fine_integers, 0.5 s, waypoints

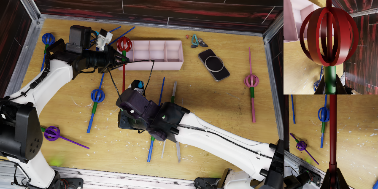R 214 53 169, 29 48 -83, 4 -87 -49, 11. L 425 55 180, 24 -85 -47, -6 -50 86, 15. Camera 1 6 846, 40 -2 -92, 0 -100 2
21439,5335,16924,-25948,479,-4049,1073,42536,5531,17982,20748,841,2965,1483

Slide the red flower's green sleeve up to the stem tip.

21112,5331,16744,-26033,436,-3668,848,42750,5557,18120,20754,951,3202,1446
